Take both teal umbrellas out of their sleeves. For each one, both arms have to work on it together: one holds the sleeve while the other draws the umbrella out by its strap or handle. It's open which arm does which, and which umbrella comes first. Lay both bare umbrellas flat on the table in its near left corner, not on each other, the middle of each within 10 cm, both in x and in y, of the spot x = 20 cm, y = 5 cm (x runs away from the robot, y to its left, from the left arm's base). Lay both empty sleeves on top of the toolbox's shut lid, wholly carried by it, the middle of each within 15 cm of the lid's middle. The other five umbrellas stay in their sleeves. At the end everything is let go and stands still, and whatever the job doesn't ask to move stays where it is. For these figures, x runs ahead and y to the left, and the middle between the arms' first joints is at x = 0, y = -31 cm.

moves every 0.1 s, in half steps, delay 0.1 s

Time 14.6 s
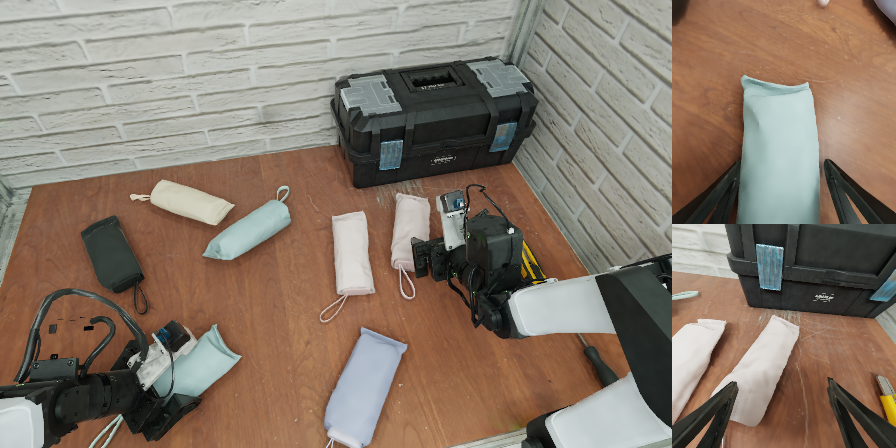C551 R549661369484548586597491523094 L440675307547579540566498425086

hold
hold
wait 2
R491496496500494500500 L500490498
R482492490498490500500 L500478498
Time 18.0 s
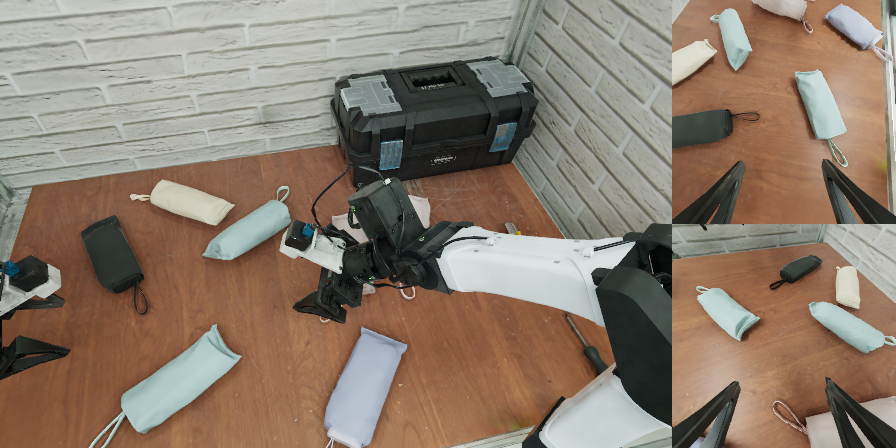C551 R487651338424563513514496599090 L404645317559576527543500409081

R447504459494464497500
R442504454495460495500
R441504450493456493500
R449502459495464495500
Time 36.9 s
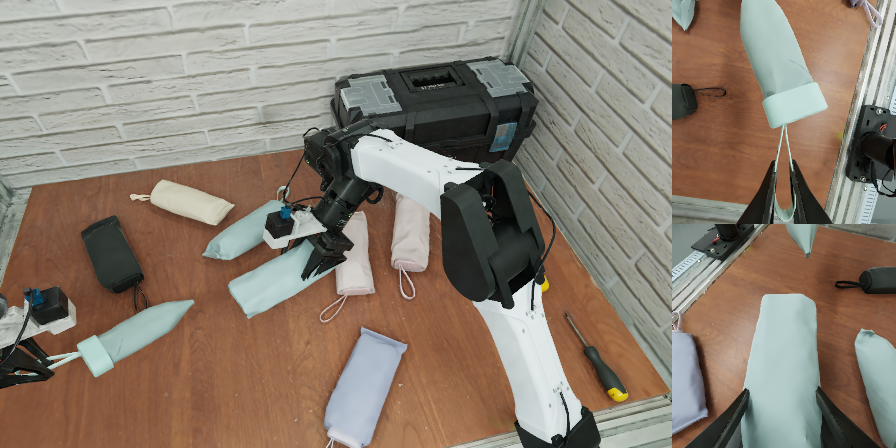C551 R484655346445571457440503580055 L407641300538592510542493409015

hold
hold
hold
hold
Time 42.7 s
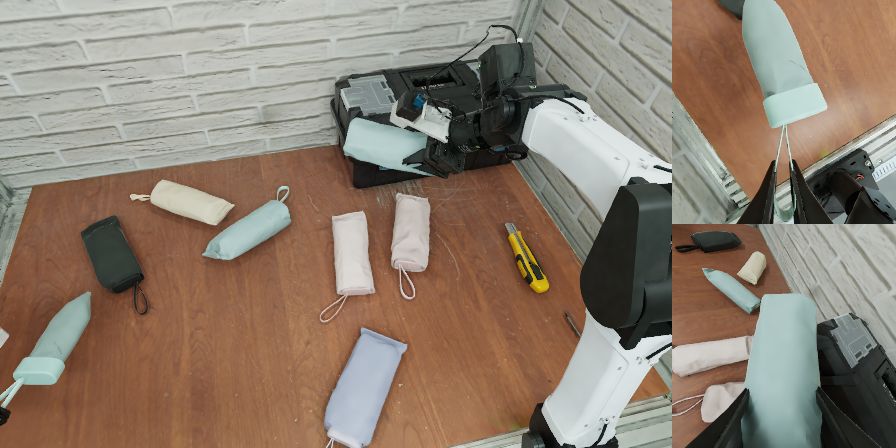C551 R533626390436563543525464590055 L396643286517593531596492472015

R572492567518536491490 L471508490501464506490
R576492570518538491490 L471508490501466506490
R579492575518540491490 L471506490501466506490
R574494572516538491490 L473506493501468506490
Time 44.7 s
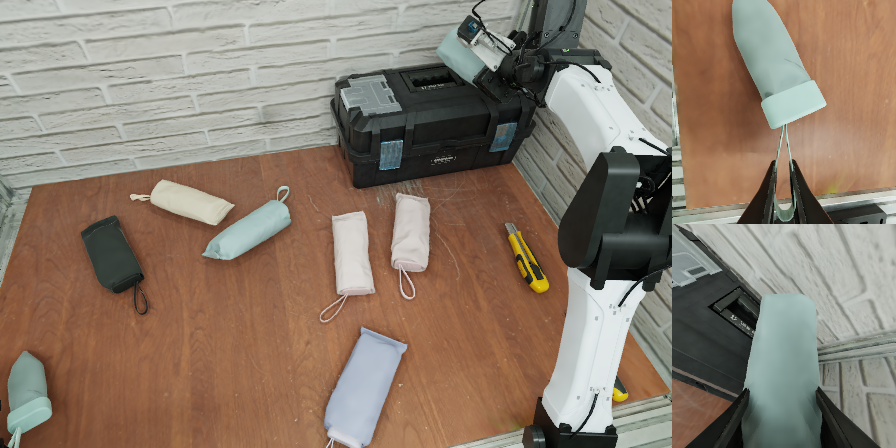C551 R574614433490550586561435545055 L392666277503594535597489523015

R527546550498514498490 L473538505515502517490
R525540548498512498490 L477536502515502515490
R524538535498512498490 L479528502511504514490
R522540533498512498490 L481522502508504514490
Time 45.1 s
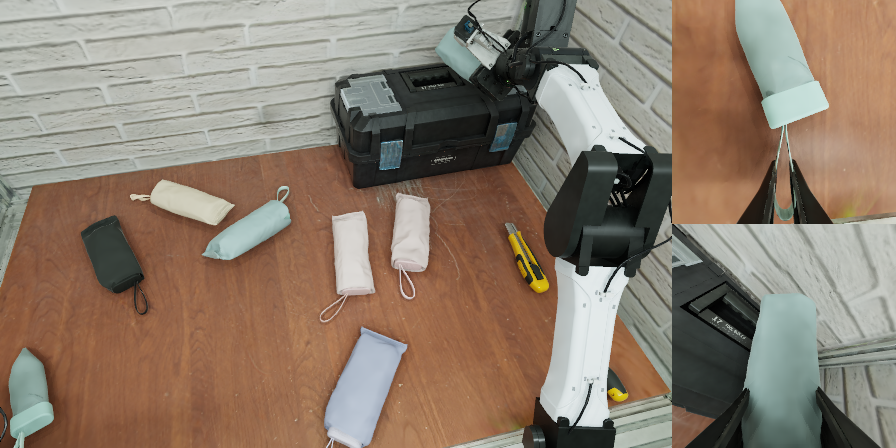C551 R575617439491550586561435544055 L391672277500591542597490523015

R523542529498512498490 L483518503506504511490
R522540531500512498490 L485518501504502509490
R522542531498512498490 L487518502504502509490
R521538529498512498490 L489516502505502507490
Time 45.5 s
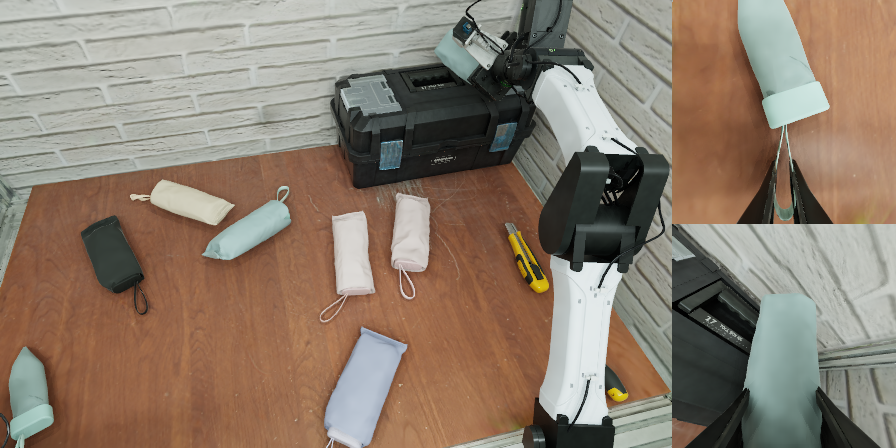C551 R575619442492551586561435544055 L391674277497589545597492523015

R521534529500512498490 L490514500503502507490
R521536527500510498490 L490514498503502507490
R520536524500510498490 L492512500501502506490
R520534522500510500490 L494512501
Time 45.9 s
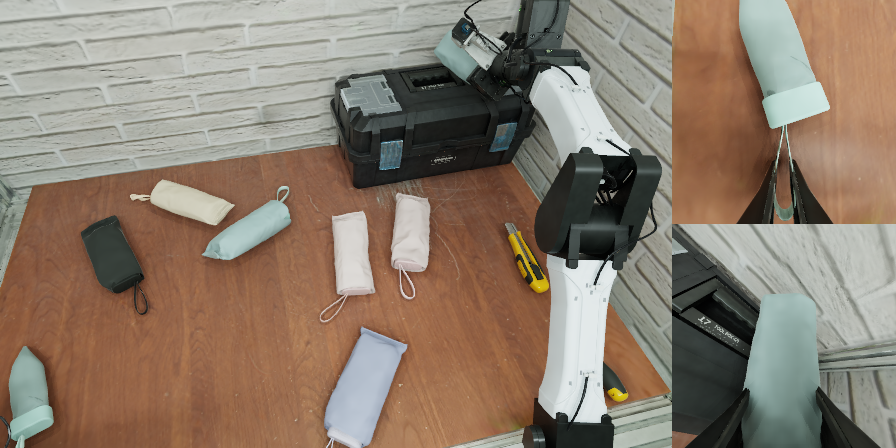C551 R576620443492551586561435544055 L390675277496589546597492522015

R519532520500510500490 L494510501
R519528520500510498490 L494510501
R519528518500510498534 L494510501501502504526
R519528518500510498534 L494510501501502504526
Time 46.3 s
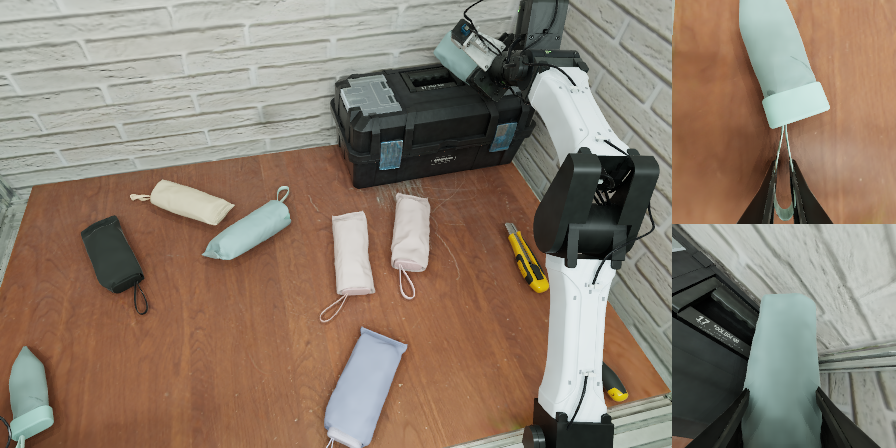C551 R576621444492551586561435544057 L390675277496588546597493522017

R517528516500510500529 L494508501499502504521
R514518513500508500500 L496504499
R511504508
R507500504 L503502496
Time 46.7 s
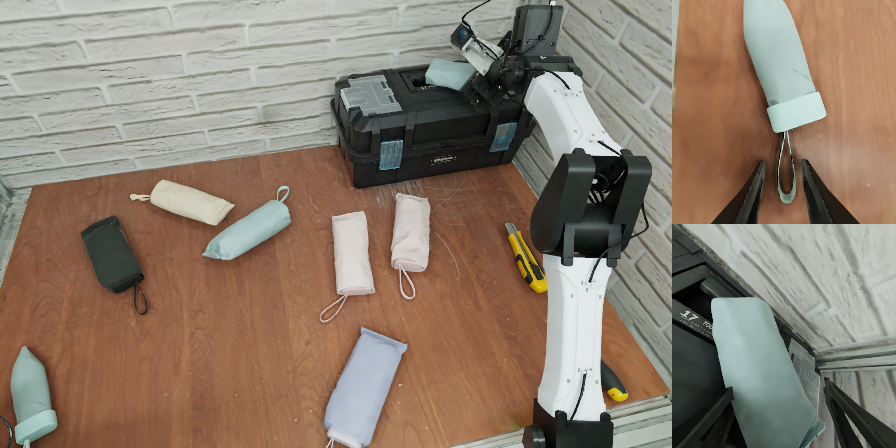C551 R577624446495551586563435543087 L389676277495588547597494522040

R504500501 L503502496
L503504496
L503502496
L503502496
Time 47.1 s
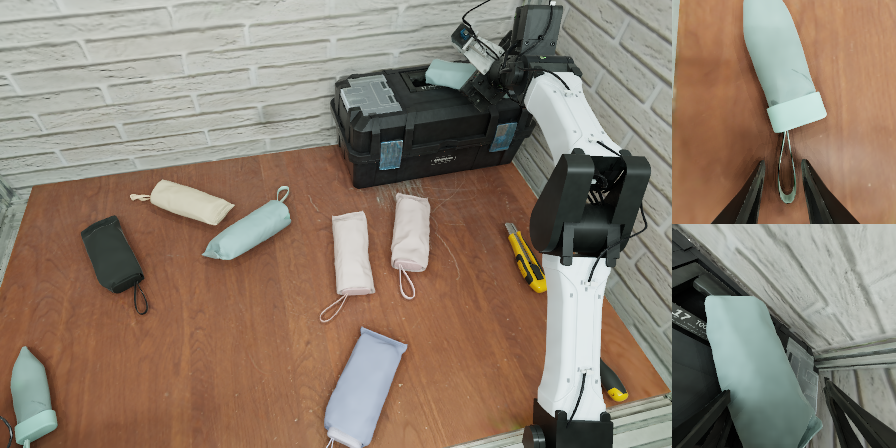C551 R578624446496551586563435542087 L389676277495588547598495521040

hold
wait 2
R500496492 L500492500
R499494485 L500484500
R500484469 L500460502
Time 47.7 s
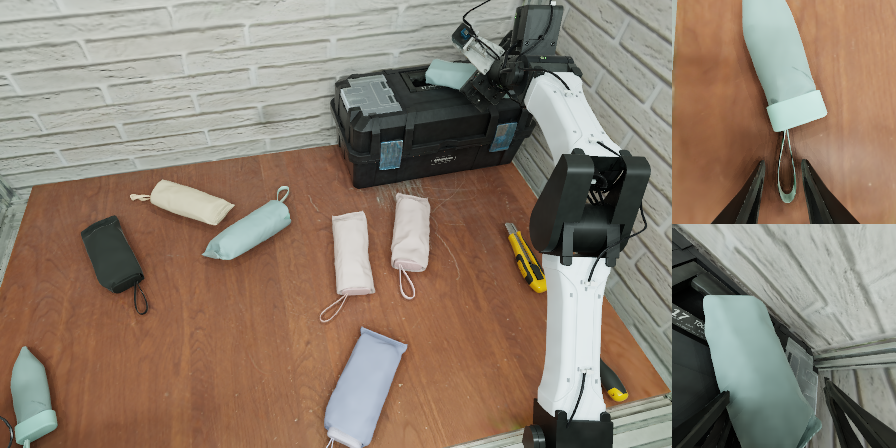C551 R578624446496550586563435541087 L389676277495588546598494521040

R501474451 L495438507
R501464433 L491414513
R500452425 L498406512
R500450439 L509428508
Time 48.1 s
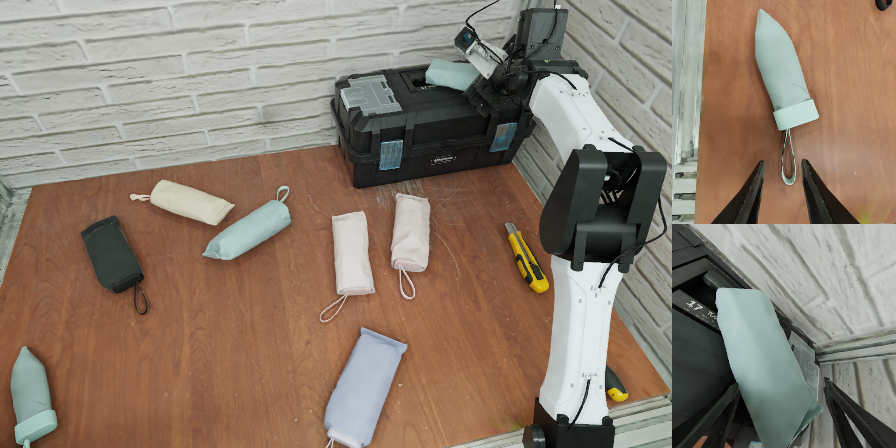C551 R578624441496552585564436542087 L387667278492588547598497521040

R498440438507498497500 L524440523499504494500
R497434432509498498500 L537448540500508492500
R495440442509498498500 L530458536501506494500
R496432458513498498500 L528468544502504498509
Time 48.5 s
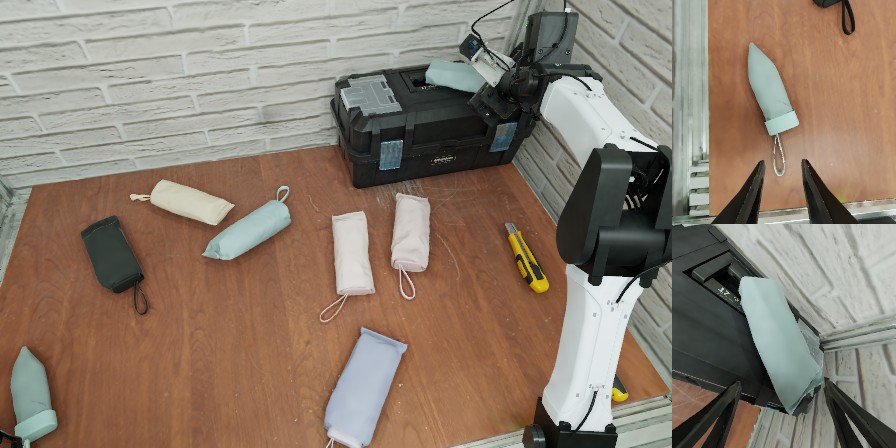C551 R579624432497556583564438545087 L391658282497588547599496514040

R496436471513498496500 L534482556504506499509
R496452471511498498500 L541486571504512501505
R495460475509498498500 L536486576507510504507
R496458479509496498500 L531486581507508504507
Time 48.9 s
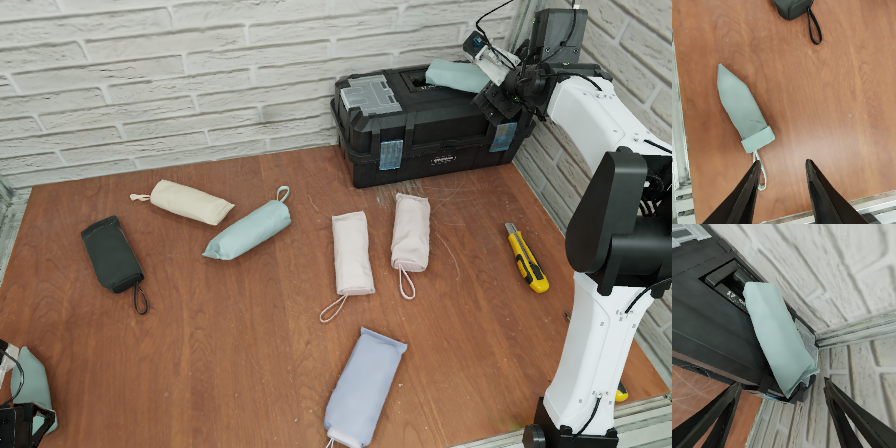C551 R579620428497555584564437544087 L400656290504588547600494504050

R497452483511498498500 L528486585509506504500
R495452485511498498500 L527484589511506504506
R495452485511496498500 L526478595515508507506
R495452485511496498500 L525472599517508507500
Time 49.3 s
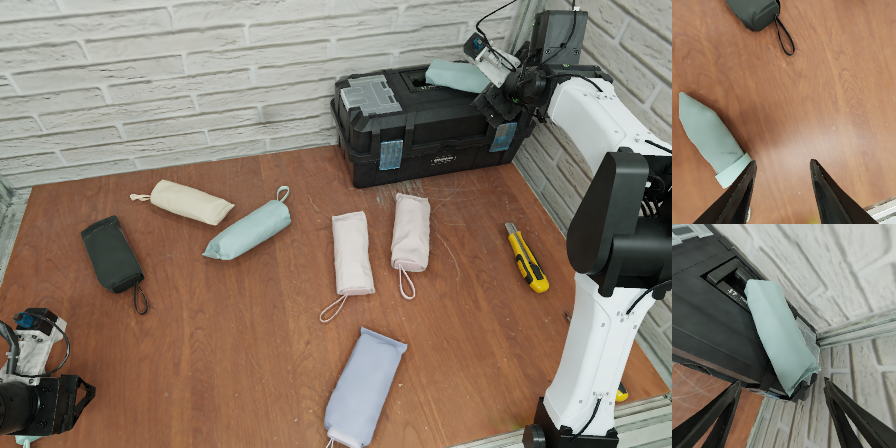C551 R579621428497555584564437544087 L408659300510589544599493493058

R494456487511496498500 L529470603517510505507
R495468493509498498500 L531472604517510505507
R496490497 L535474605518512503500
R496508501 L519474579516506503500
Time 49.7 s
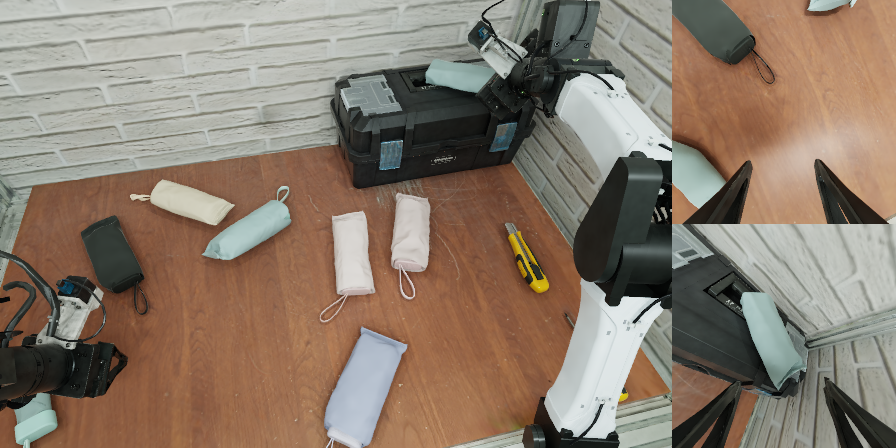C551 R579613426497550587563434540087 L415659312513588545598494482066

R496518501 L521474580516506503505
R496512501 L528474585516510503505
R498510502 L542476598516516501500
R498508502 L529478579516510501500
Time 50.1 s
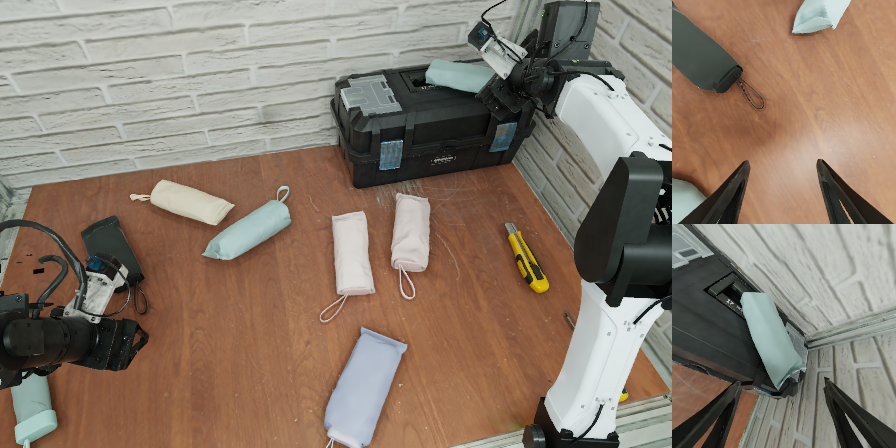C551 R579614426497550587563434540087 L420658322516587546597495475071

R498508502 L530476577516510501500
R498508502 L537474583516512499500
R500508502 L548476599516516499500
R500508502 L535478580515512499500
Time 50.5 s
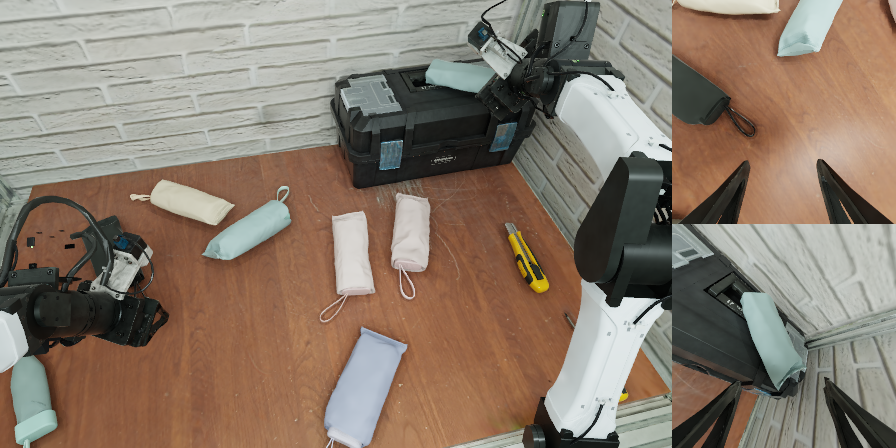C551 R579614426497550587563434540087 L426658331520586546594496467071

R500508502 L536478576515514499500
R500508502 L541478579515516499500
R502508502 L553478594515520497500
R502508500 L545480574513516496500
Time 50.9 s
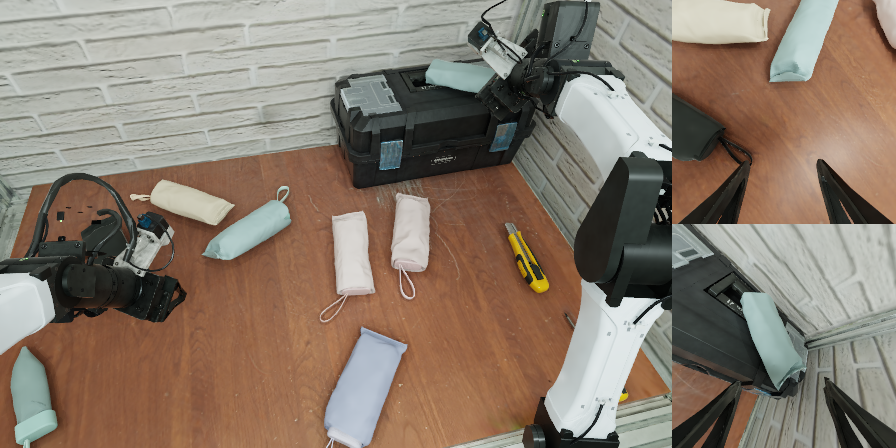C551 R579614426497550587563434540087 L431658341523585547592497460071

R500508502 L543480572513518496500
R500506502 L549480575513520496500
R500506502 L558482589513524496500
R502506500 L564486588511526496500
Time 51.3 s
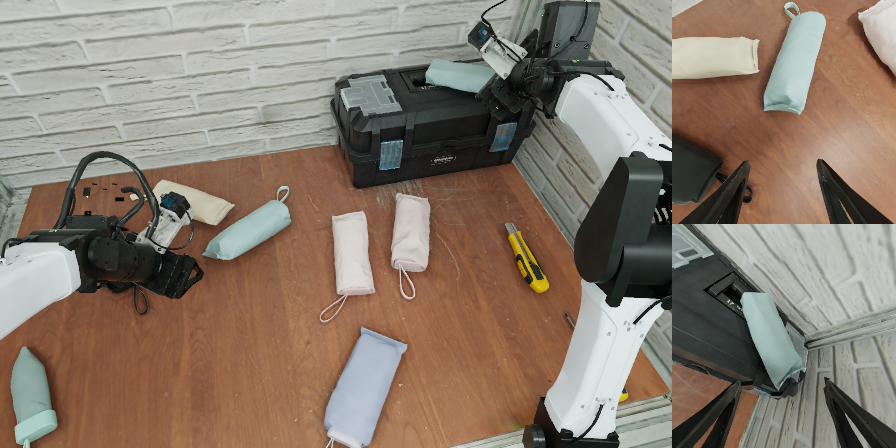C551 R579614426497550587563434540087 L437658352527584547588498453071

R500506500 L563488584509526496500
L561488581507526495500
L546490556505518495500
L544492547505518495500
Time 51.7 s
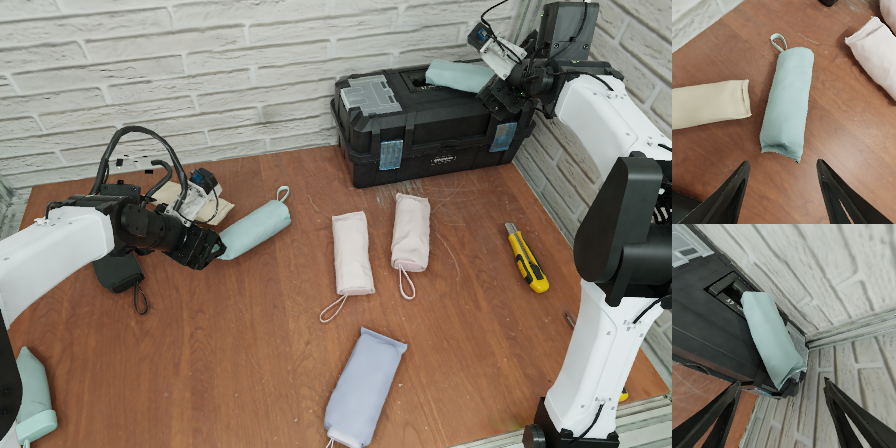C551 R579614426497550587563434540087 L445657365533582547582500443071

L541494539503516496500
L544492547505516495500
L541494543505516495500
L537496532503514496500
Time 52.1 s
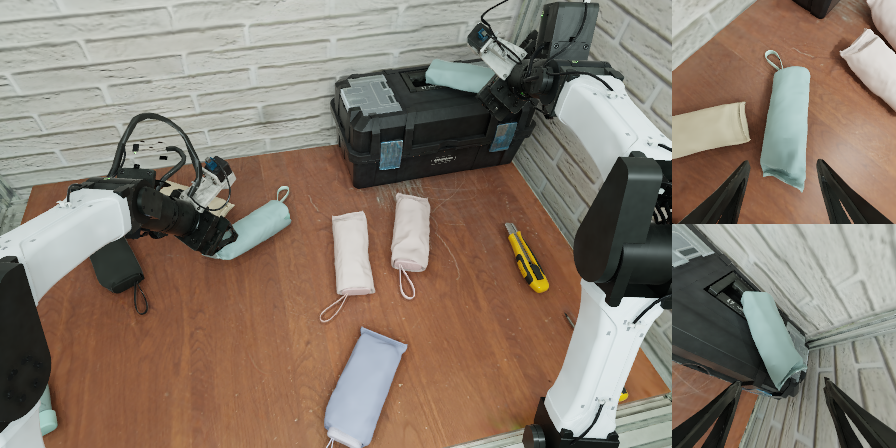C551 R579614426497550586563434541087 L449657372537581545578500438071

L530496526503512496500
L528494524503510496500
L526494521503510496500
L526496521503510496500
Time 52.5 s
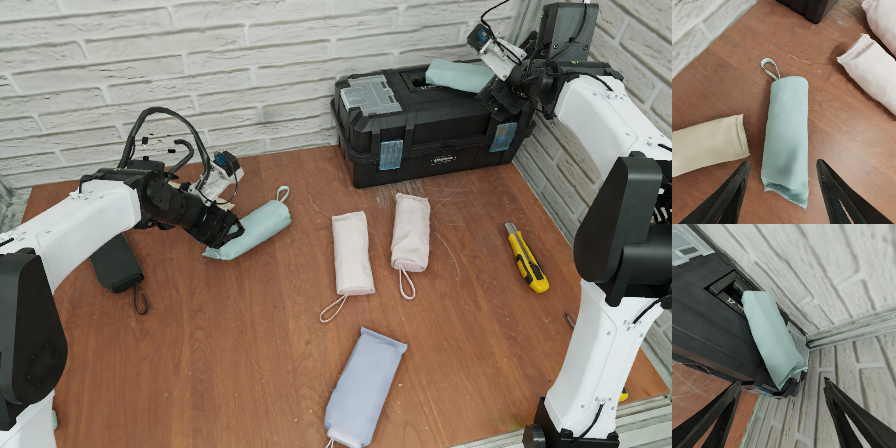C551 R579614426497550586563434541087 L452657375538581544576500434071

L528496522503510494500
L528498522503510494500
L525496517503508496500
L520496512503506496500
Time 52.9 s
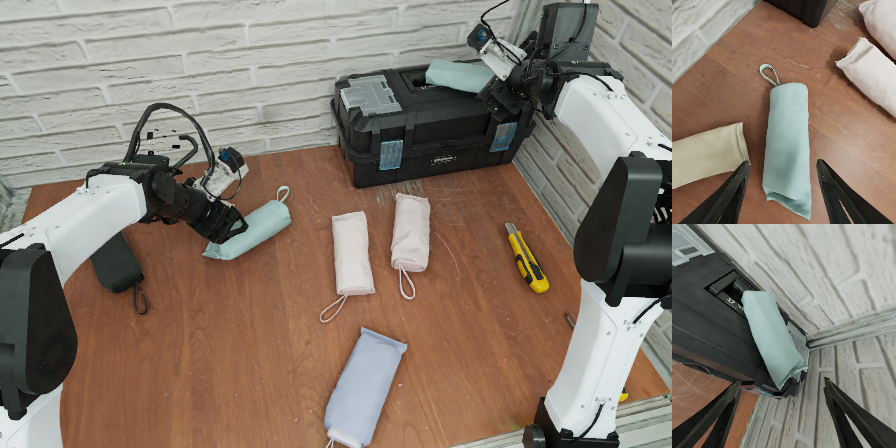C551 R579614426497550586563434541087 L453657377540581543574500432071

L518494510503504496500
L517494509503504496500
L517494509503504496500
L517494509503504496500
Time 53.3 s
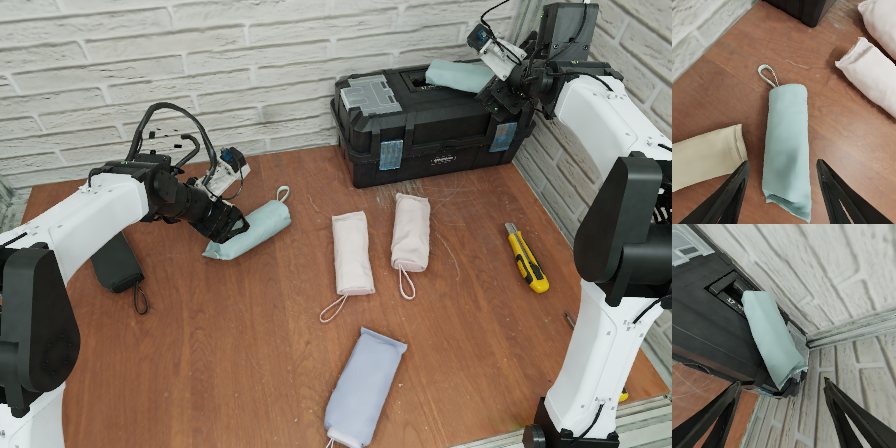C551 R579614426497550586563434541087 L454657378540581543573500432071

L515496509
L509498506
L504500503
hold
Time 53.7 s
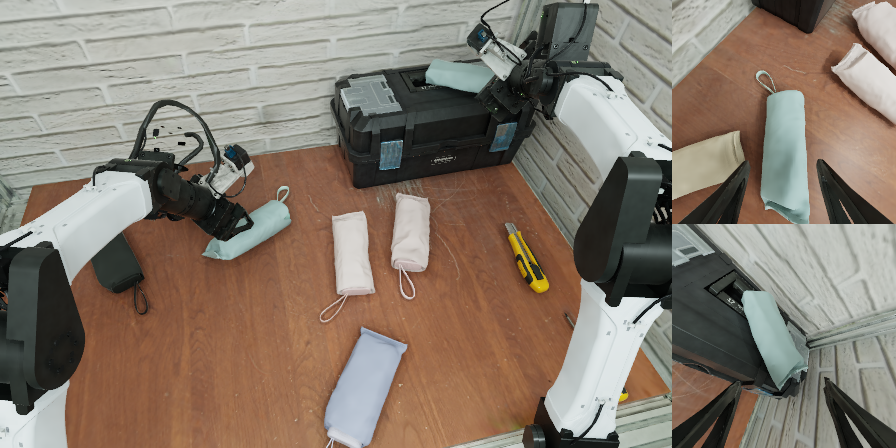C551 R579614426497550586563434541087 L456657379542580543572499431071

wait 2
L501510504
L503520505
L506548509
L512572513
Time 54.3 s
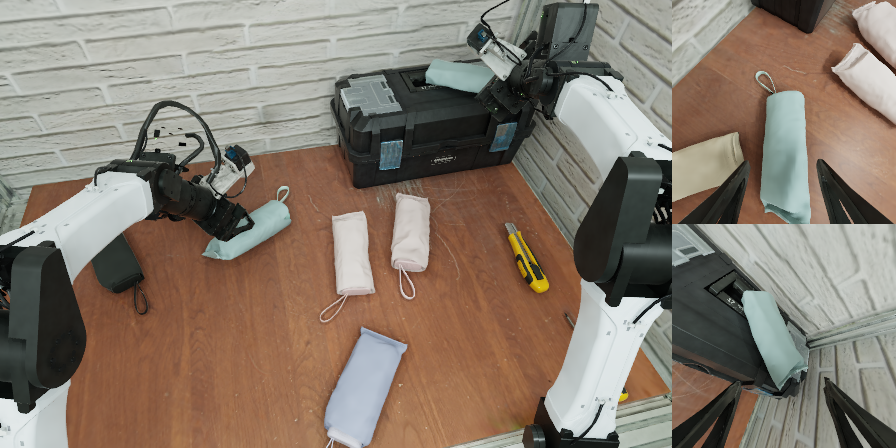C551 R579614426497550586563434541087 L456658379542580543572499431071

L512588511
L513592509
L507568507
L504546509
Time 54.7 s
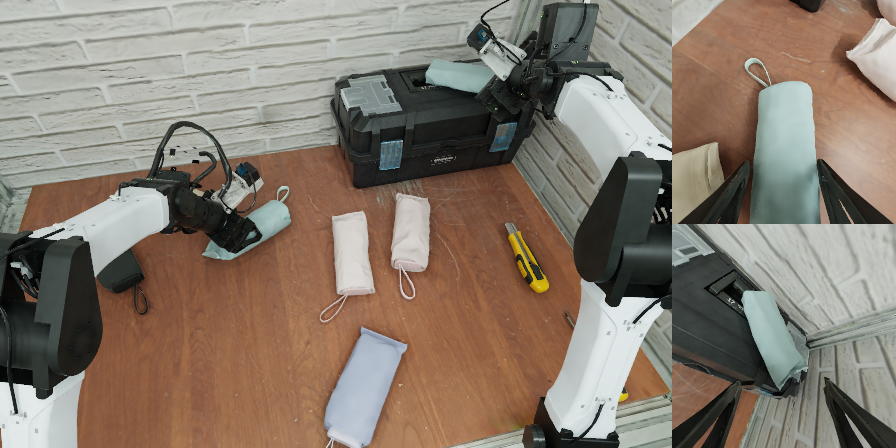C551 R579614426497550586563434541087 L458670381543580542571499430071

L501526506
L499518504
L498516498
L497518495
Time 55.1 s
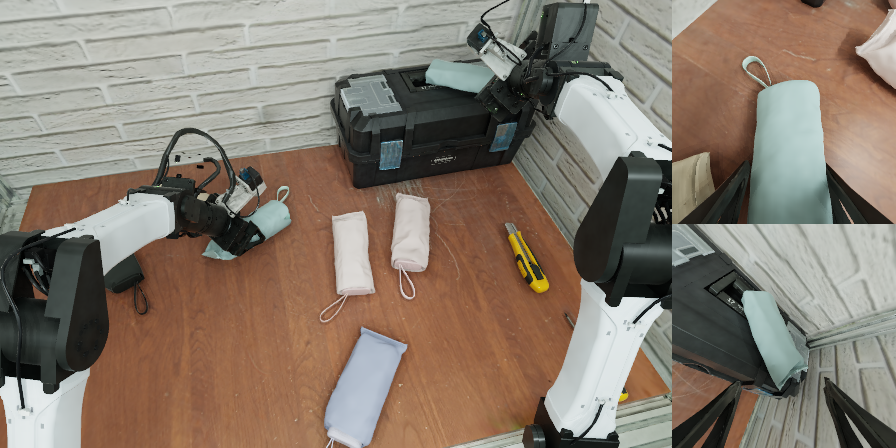C551 R579614426497550586563434541088 L459673382543579544571500429071

L497518493
L498520491
L497516493
L497510495
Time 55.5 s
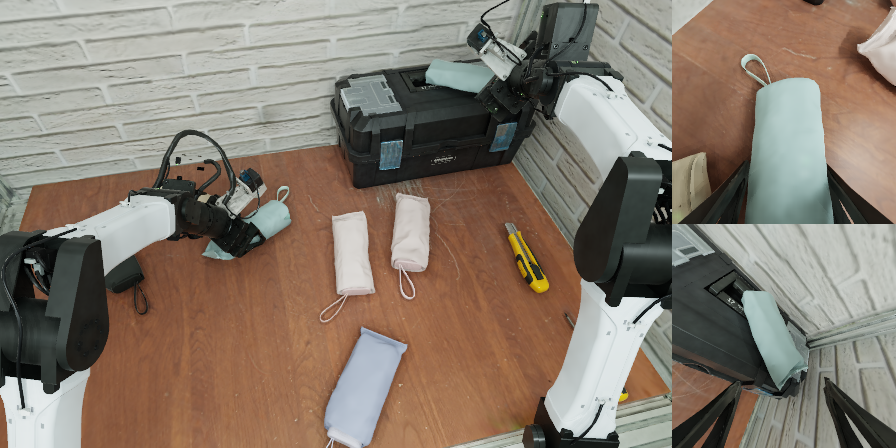C551 R579614426497550586563434541088 L459674382543579543571500430071

L496504499500496500460
L496504499500498500460
L496502499500498502460
L496502497498498502460
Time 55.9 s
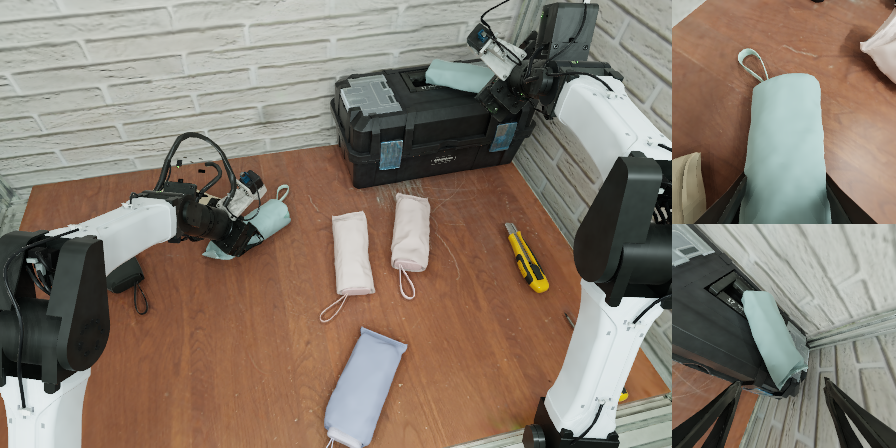C551 R579614426497550586563434541088 L459675382543579544572499430056

L496502497498498502460
L496502497498500502460
L496490497
L496478497
L496450497
L496420499
